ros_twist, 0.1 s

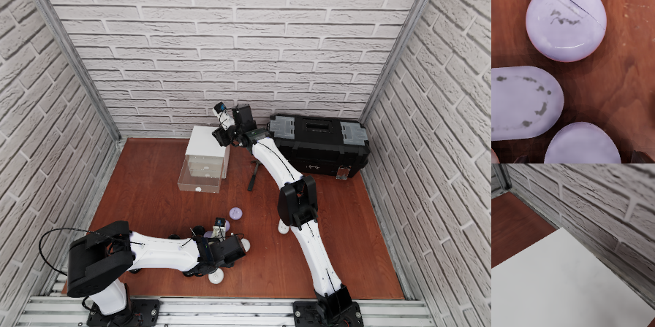R 595 51 207, 61 63 -49, 72 -70 0, 44. L 192 31 18, 50 -6 -87, -11 -99 1, 62. Camera -116 -48 884, 63 -1 -78, 1 -100 1

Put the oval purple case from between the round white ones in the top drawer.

right_twist: {linear: {x: 0.001, y: 0.000, z: 0.005}, angular: {x: 0.02, y: -0.02, z: 0.00}}
right_gripper: {position: 0.044}
left_twist: {linear: {x: 0.003, y: -0.003, z: 0.004}, angular: {x: -0.03, y: -0.01, z: 0.00}}
left_gripper: {position: 0.062}
